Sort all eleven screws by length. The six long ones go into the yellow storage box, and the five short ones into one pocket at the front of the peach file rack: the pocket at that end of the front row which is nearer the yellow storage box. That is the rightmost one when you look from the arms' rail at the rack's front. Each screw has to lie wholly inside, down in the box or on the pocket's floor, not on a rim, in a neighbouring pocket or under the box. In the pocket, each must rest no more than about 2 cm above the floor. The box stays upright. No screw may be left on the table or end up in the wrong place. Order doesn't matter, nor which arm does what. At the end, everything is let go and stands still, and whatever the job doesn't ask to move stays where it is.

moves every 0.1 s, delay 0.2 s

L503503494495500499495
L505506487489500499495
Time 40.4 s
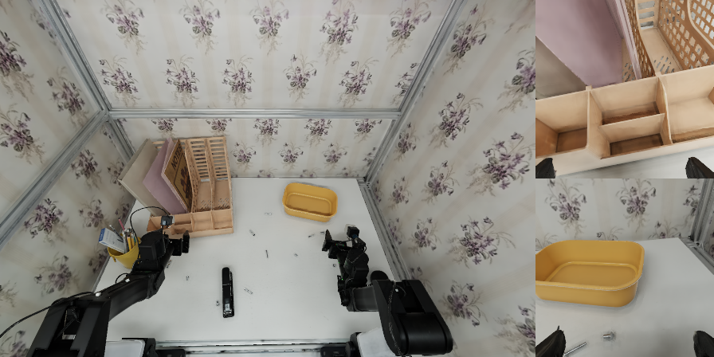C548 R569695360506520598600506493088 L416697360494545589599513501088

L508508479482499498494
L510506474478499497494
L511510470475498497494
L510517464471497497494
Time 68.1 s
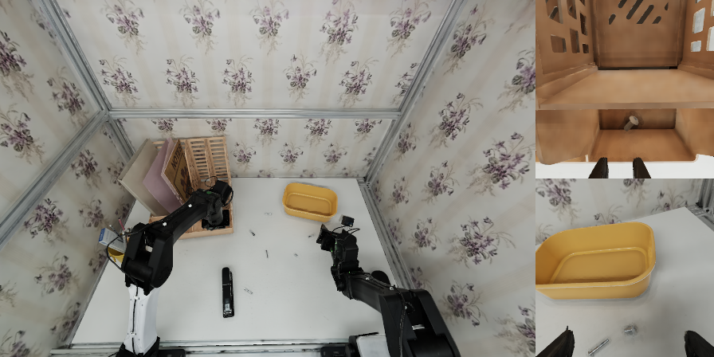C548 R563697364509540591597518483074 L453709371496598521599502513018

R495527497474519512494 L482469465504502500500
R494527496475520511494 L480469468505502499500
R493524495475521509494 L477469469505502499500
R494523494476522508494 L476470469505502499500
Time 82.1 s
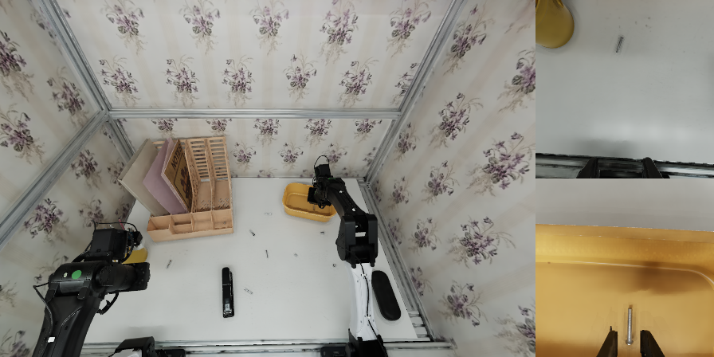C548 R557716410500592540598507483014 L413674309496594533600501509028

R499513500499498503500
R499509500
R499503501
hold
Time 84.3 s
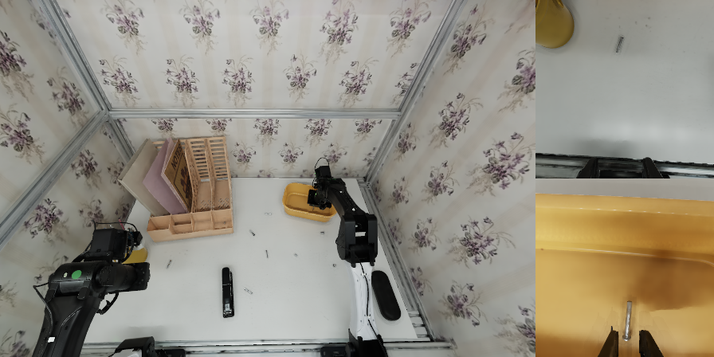C548 R556718407497594535599509486013 L413674309496594533600501509028

R472455470498497497515
R473466466496497497509
R475476462495497497500
R475486459494497496500
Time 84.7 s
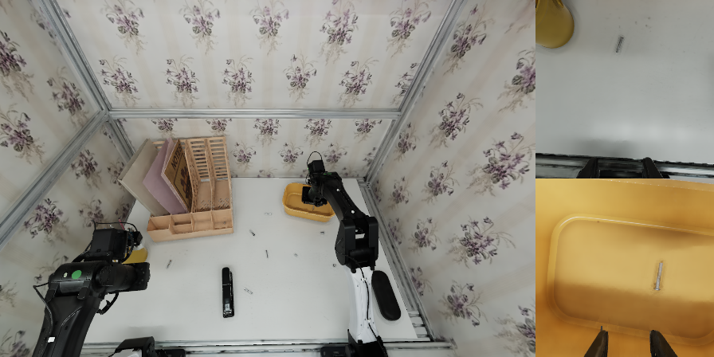C548 R547705400496594534599507492027 L413674309496594533600501509028

R474490459494497496500
R473493461495497497500
R473496463496497497500
R474498464497498498500
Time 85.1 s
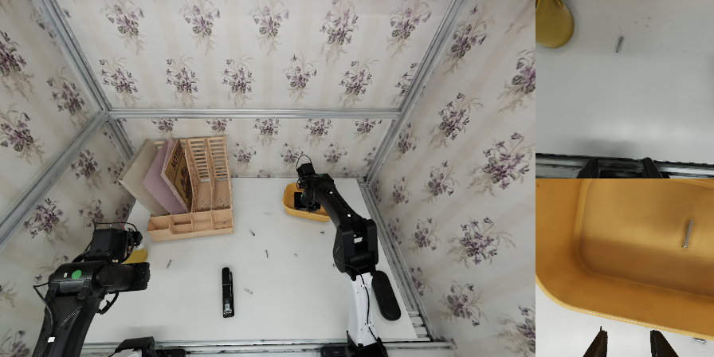C548 R538703389497596527600503498028 L413674309496594533600501509028

R474500465497498498500
R473500467498497498500
R472499470499497499500
R472500471499497499500
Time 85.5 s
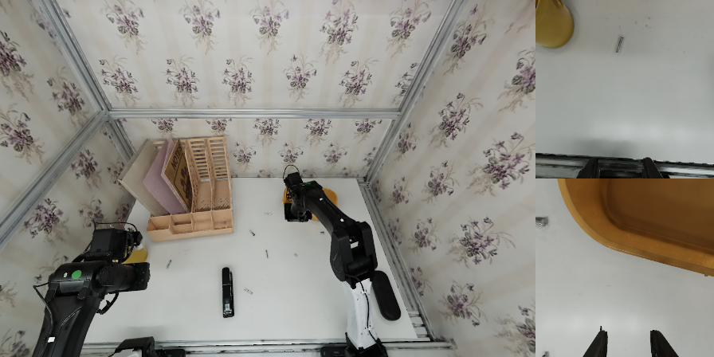C548 R529707376499598519600501504028 L413674309496594533600501509028

R472500471499497499500
R473501471499497500500
R473502470499497500500
R472503470498497500500
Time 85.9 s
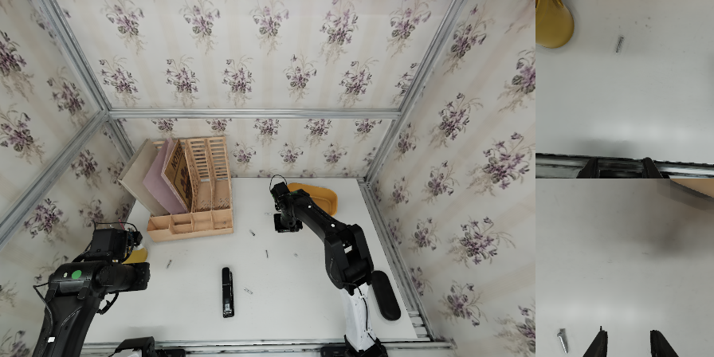C548 R519710366499599514599499511028 L413674309496594533600501509028

R472503472498498501500
R480499480
R484501482499500501500
R486501484499500501500
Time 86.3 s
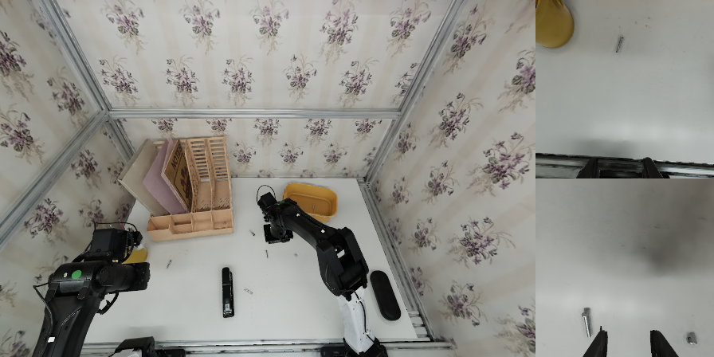C548 R511714357500599511599498517028 L413674309496594533600501509028

R486501484499499501500
R486501483
R490500487
R494501491
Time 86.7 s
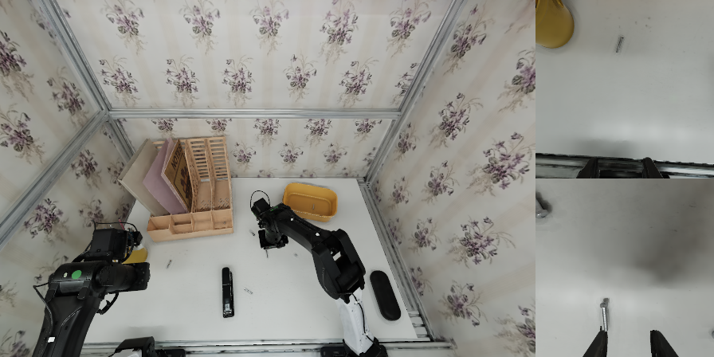C548 R506716353500600510598499519028 L413674309496594533600501509028

R495501494500501501500
R495502494
R494503493
R494505492499500500500
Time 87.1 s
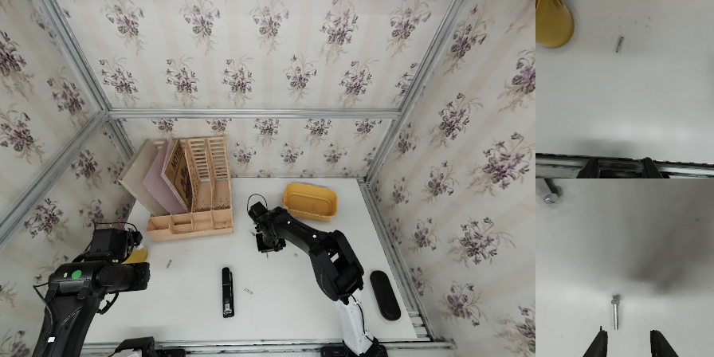C548 R505717351499600509598499520028 L413674309496594533600501509028

R495507491
R497506493
R499505493
R499503495
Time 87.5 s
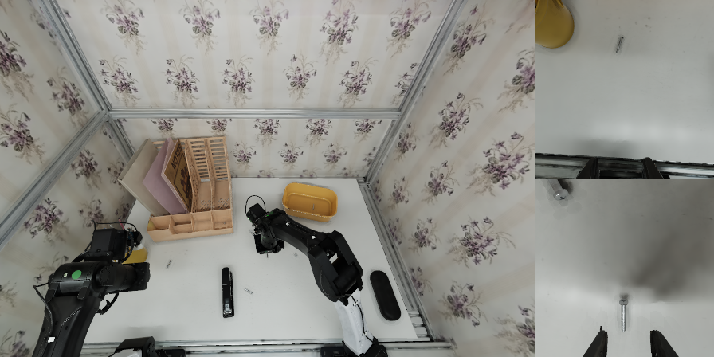C548 R503718350499600510598499521028 L413674309496594533600501509028

R499503495
R499503495
R499503494
R500503495
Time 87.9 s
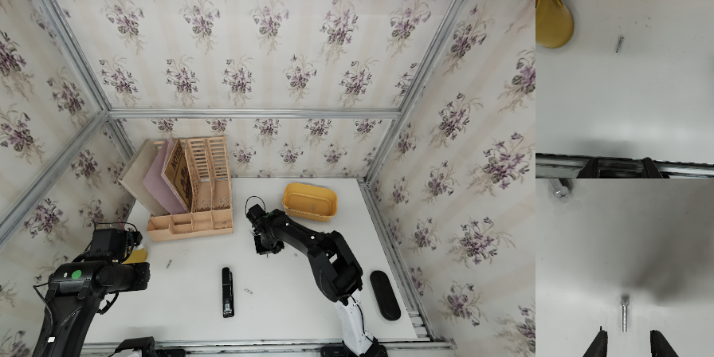C548 R503719350498599510598499521028 L413674309496594533600501509028

R500503496
R501502498
hold
hold
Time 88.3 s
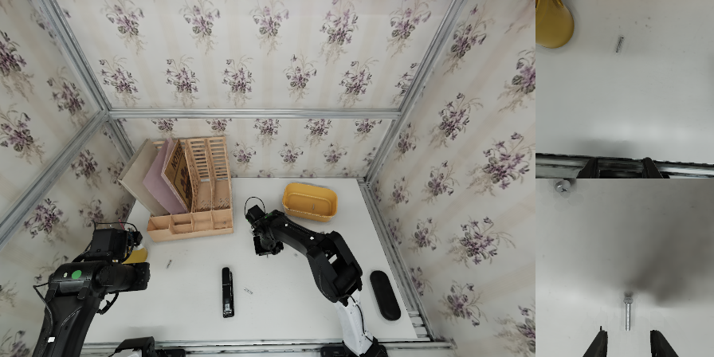C548 R502719349498600509598500520028 L413674309496594533600501509028

R500506500
R499512501
R499515501
R499515501
R499510501
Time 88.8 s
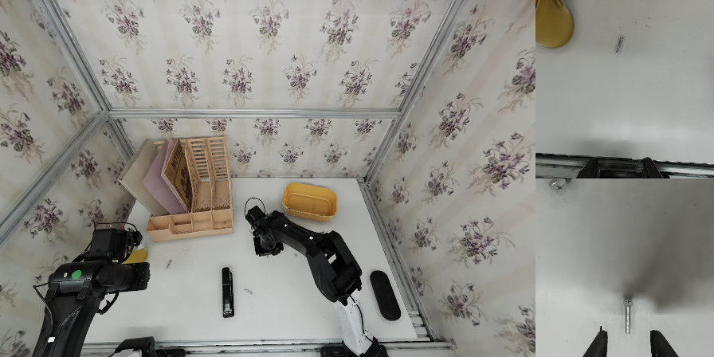C548 R502721349499600509598499520028 L413674309496594533600501509028

R498506502
R498503503500500501495
R498502502500500501495
R499502501500500500494
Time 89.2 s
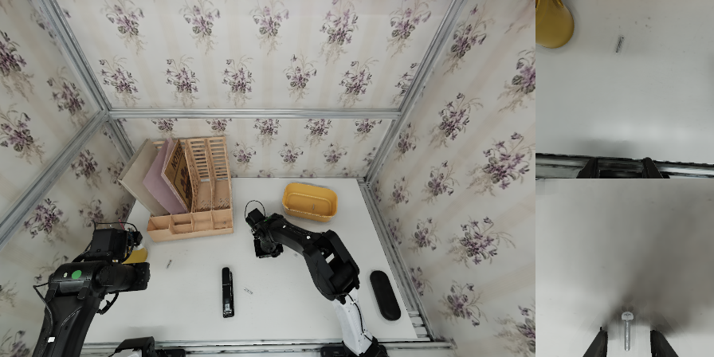C548 R502724349499600509598499520027 L413674309496594533600501509028

R500502502500500500494
R501502501500500500494
R501502501500500500494
R501502501500500500494
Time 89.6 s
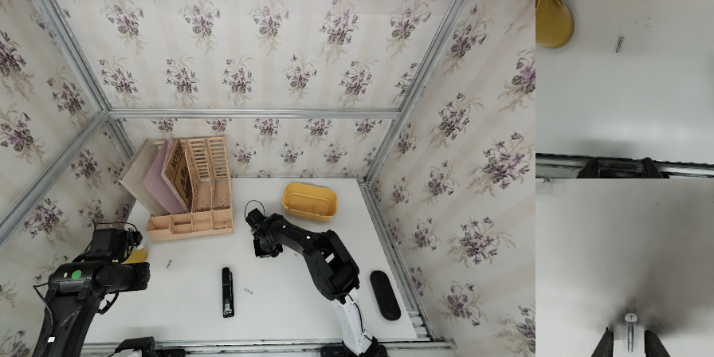C548 R502724349498600509598500520019 L413674309496594533600501509028

R501502501500500499494
R501502500500500499495
R501502500500500499495
R501502501500500500495
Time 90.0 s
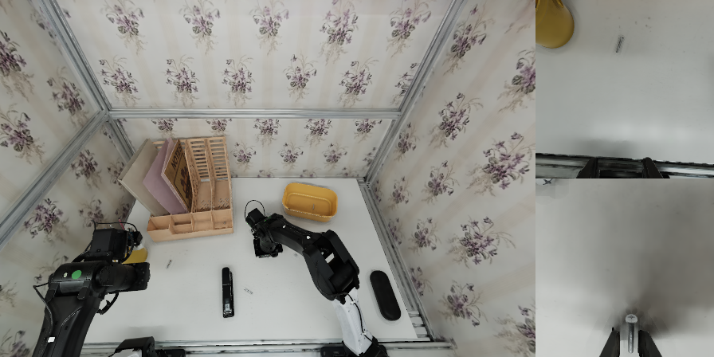C548 R502724349498600509598500520010 L413674309496594533600501509028

R501502500500500499495
R502502500
R502502500
R502502500
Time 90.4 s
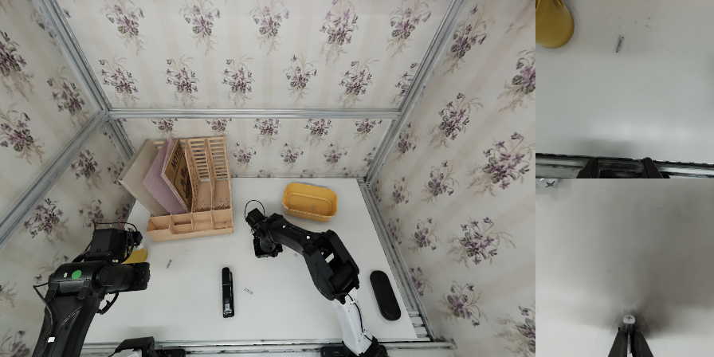C548 R502724349498600509598501520003 L413674309496594533600501509028

R502502500
R501496500500500499507
R501491499
R502478499
R502465498
R500466499
R499470502
R499476501
R498477502503500502500
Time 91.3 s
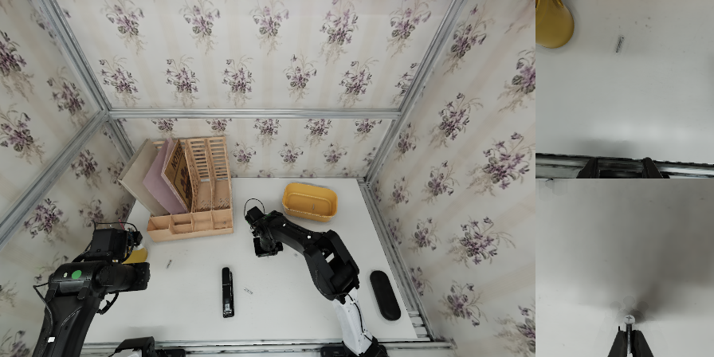C548 R503721348500600506598499519003 L413674309496594533600501509028

R496477504503500503500
R496477505504500503500
R496479505504500503500
R497483503503500503500
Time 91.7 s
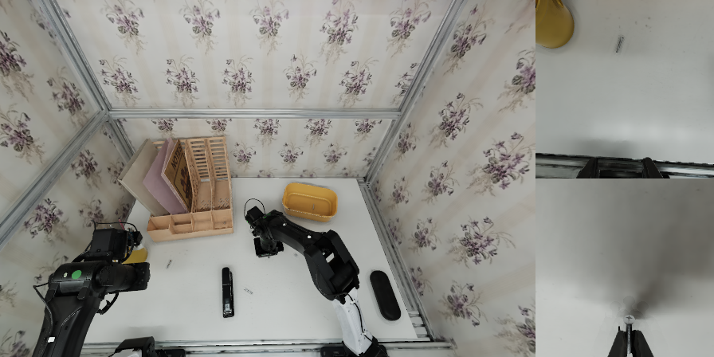C548 R503721348501600505598498519003 L413674309496594533600501509028

R498489502
R499496501
hold
hold
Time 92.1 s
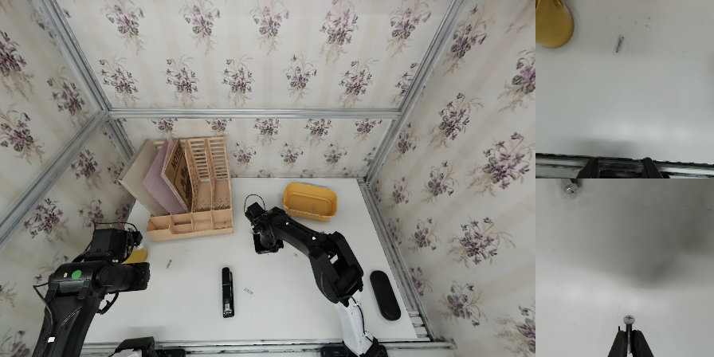C548 R502715349499600509598500519003 L413674309496594533600501509028

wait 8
R503496504501500500500
R505490509
R512485519503502501500
R518481529505503502500
R523483534506504501500
R524483535506503501500
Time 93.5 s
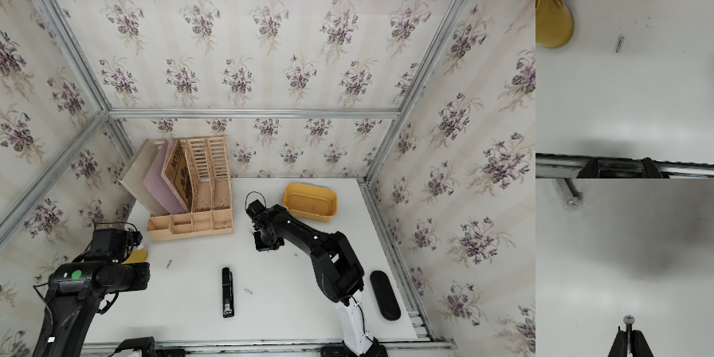C548 R503713352498599510598501518003 L413674309496594533600501509028

R522483535507502501500
R522485535507502500500
R524488535506502500500
R523490536506502500500
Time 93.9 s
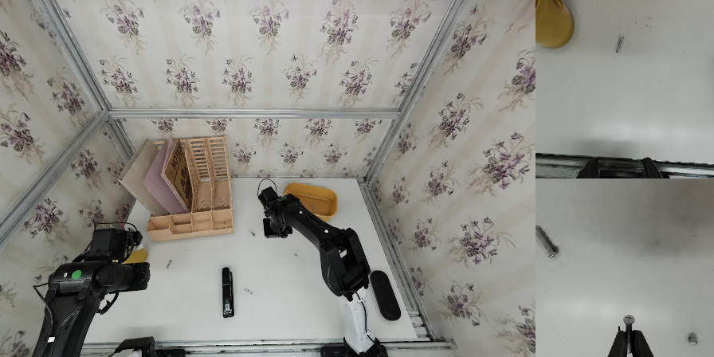C548 R511708363495599516599503512003 L413674309496594533600501509028

R524494536505502499500
R524499536504502499500
R523501535504502499500
R523500535504503499500
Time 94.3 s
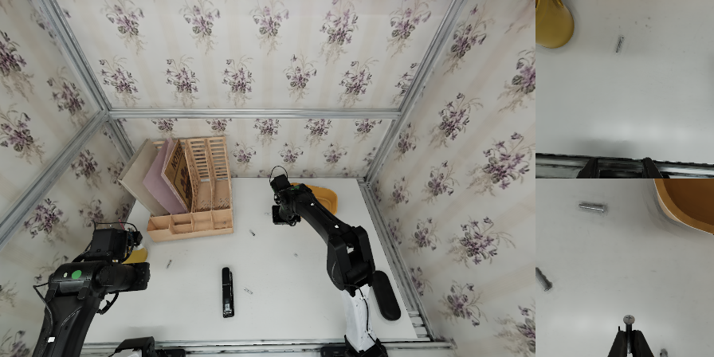C548 R518701374493597524600505508003 L413674309496594533600501509028

R523499535504503500500
R523498536505503500500
R524502536505502500500
R523504536504502501500
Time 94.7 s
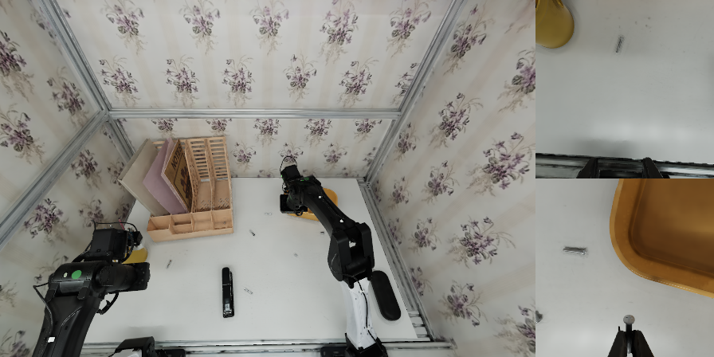C548 R525698386493595531600507503003 L413674309496594533600501509028

R522511537504502501500
R521516537504502502500
R520524534505502502500
R518528535506502503500
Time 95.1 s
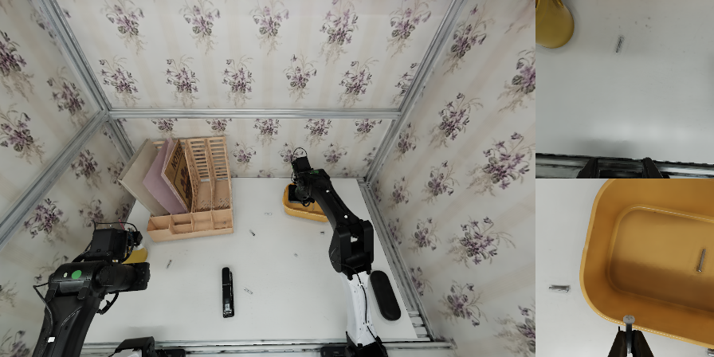C548 R533697397494593537600508499003 L413674309496594533600501509028

R516532534508502503500
R515535532509502503500
R509531524507500502500
R506531520507500502500
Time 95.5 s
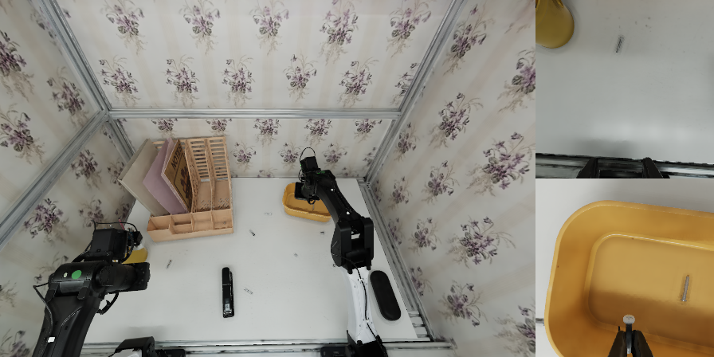C548 R540702405493591542599510495003 L413674309496594533600501509028

R504529518508499501500
R504530515507500501500
R503524515507499501500
R503514515507500501500
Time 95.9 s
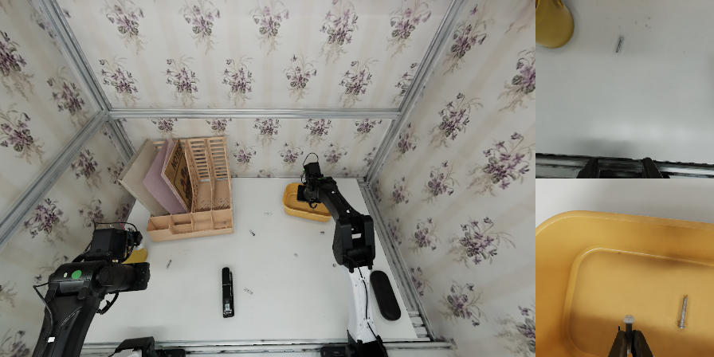C548 R543711409493589546599511494003 L413674309496594533600501509028

R503514513506500501500
R502517509504499501500
R501519506
R501520506
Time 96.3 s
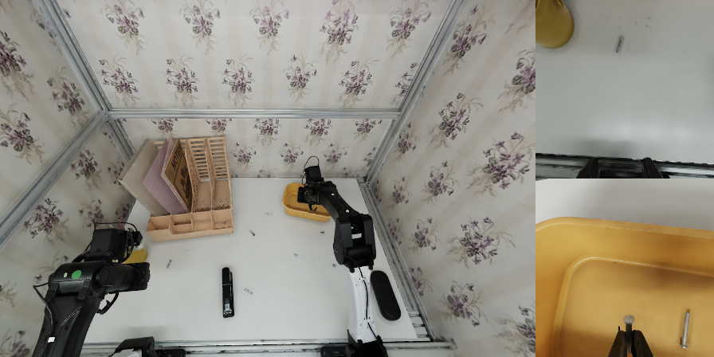C548 R544713411492586550599512494003 L413674309496594533600501509028

R501520505
R501521505
R502521503501499500514
R502520503500500500510
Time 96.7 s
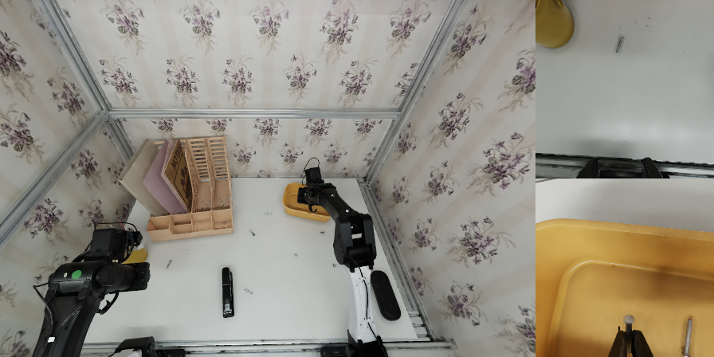C548 R544715412492585552599513494003 L413674309496594533600501509028

R501518503500500500505
R501515503
R501514503
R501515503
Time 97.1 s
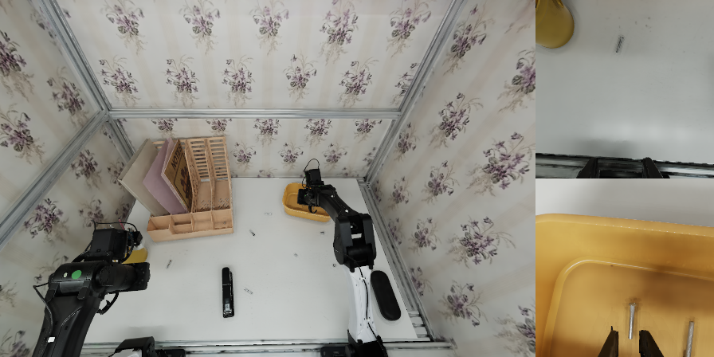C548 R544716412492585552599513494013 L413674309496594533600501509028

R501514501
R501511500
R501505500
hold
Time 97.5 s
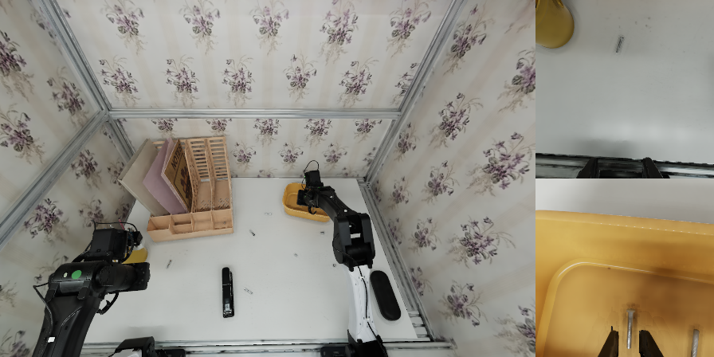C548 R545720413492585552599513494013 L413674309496594533600501509028

R499497501
R499498500
hold
hold
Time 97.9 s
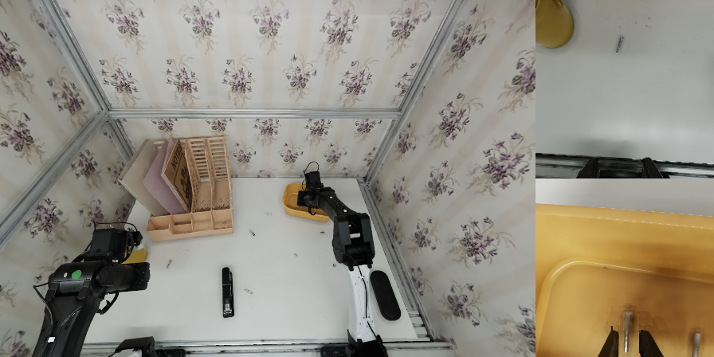C548 R545720413492585552599513494013 L413674309496594533600501509028

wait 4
R499491499500499500500
R499483498
R495471492499497499500
R492458488499495499500
R488448483499492498500
R482439480500490499500
R477443475501488498515
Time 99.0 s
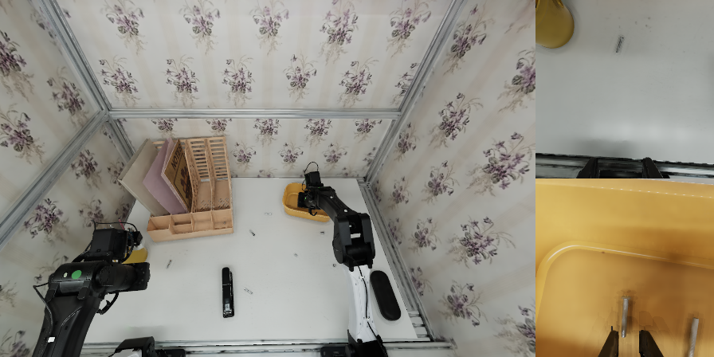C548 R545720409492588547599512496013 L413674309496594533600501509028

R475451469500487498515
R475464463498486497509
R476476458496486496500
R476485456496486496500
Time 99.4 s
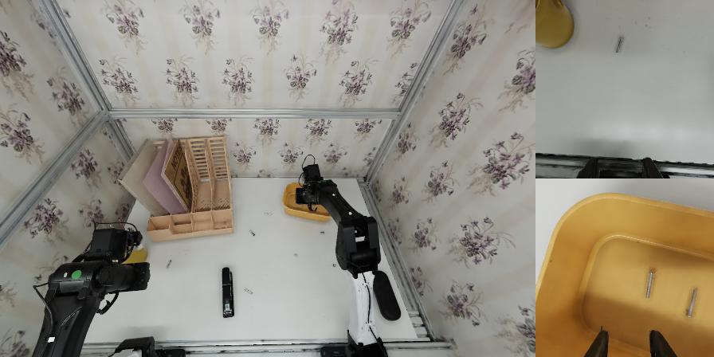C548 R539705403488587547599510507027 L413674309496594533600501509028

R476488456497486496500
R476489457498486496500
R476488459499487496500
R477490460499487496500
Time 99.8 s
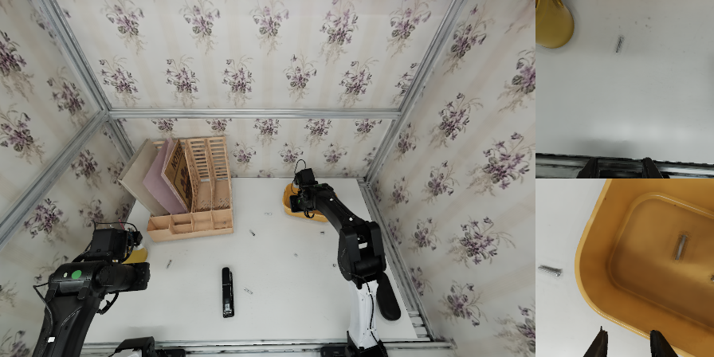C548 R532704390486590541598506520028 L413674309496594533600501509028

R477492461500487497500
R478495462500487497500
R479495463500487497500
R477495465501488498500
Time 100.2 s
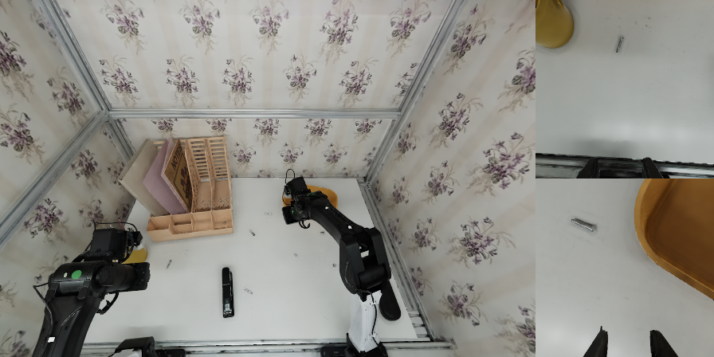C548 R524704377484592535594504534028 L413674309496594533600501509028

R477495465501488498500
R477496465502488498500
R478496465502488498500
R478496465502488498500
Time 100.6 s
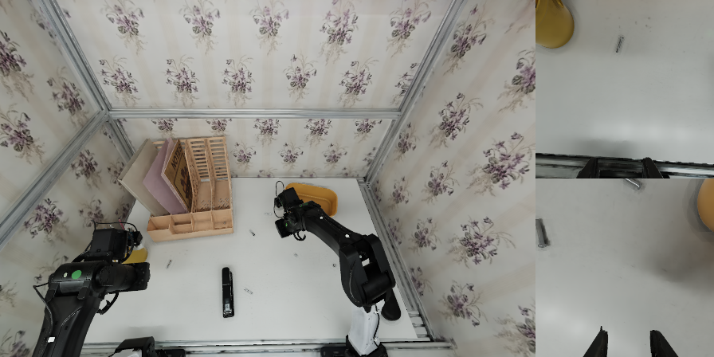C548 R518707365483594530589502546028 L413674309496594533600501509028

R479496466502488498500
R479496466501488499500
R479497465501488499500
R479498465501488499500
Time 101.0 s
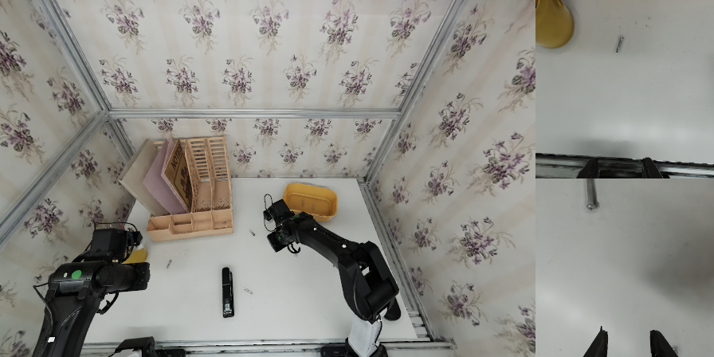C548 R510709353481595526582501558028 L413674309496594533600501509028

R479499464501488499500
R479499465501488499500
R480500465501488499500
R480500465501488500500
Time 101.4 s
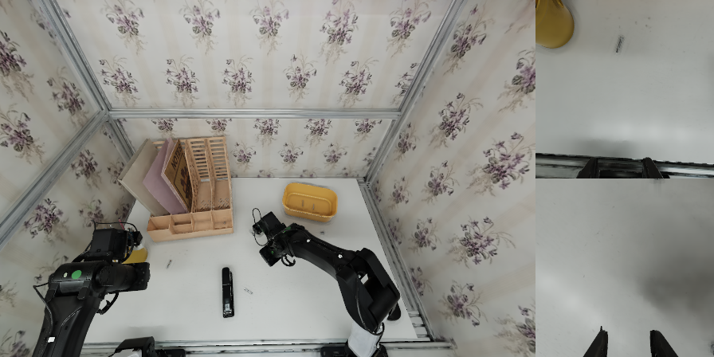C548 R503711341480596521573500568028 L413674309496594533600501509028

R480500465501488500500
R479500465501489500500
R479499467501489501500
R485497476501492501500
